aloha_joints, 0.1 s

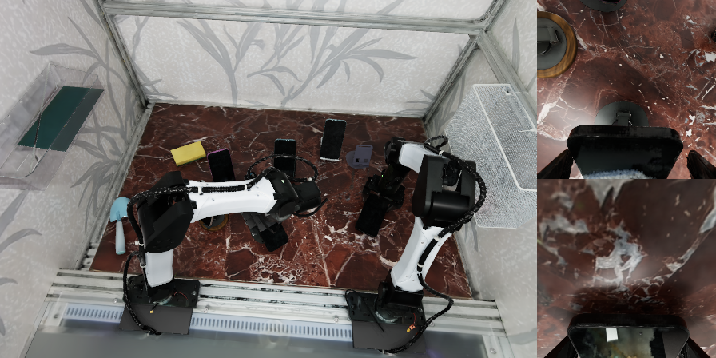R joints -5 115 74 -57 -3 20, 327 -324 18, -12 5 -99, -42 -91 0, 72. L joints -63 106 81 -65 -26 -101, 219 40 106, 36 22 -90, 61 -79 5, 91. Camera -179 12 898, 55 3 -84, 7 -100 1
[-1.091, 1.850, 1.412, -1.134, -0.446, -1.755, 0.99, -0.079, 2.002, 1.300, -0.988, -0.050, 0.345, 0.78]

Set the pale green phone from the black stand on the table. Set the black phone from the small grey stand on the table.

[-1.091, 1.850, 1.412, -1.134, -0.446, -1.755, 0.96, -0.079, 2.002, 1.300, -0.988, -0.050, 0.345, 0.40]
